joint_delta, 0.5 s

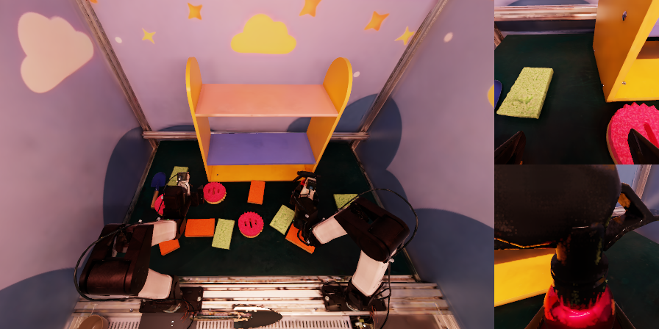R joints 35 110 29 68 51 10, 390 -200 97, 94 -31 -14, -31 -95 -1, 48. L joints -1 89 25 39 -1 1, 394 301 84, 90 0 -43, -1 -100 -2, 98. Camera -54 62 799, 63 -1 -78, -1 -100 1

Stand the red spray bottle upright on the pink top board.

R499447505441494498456
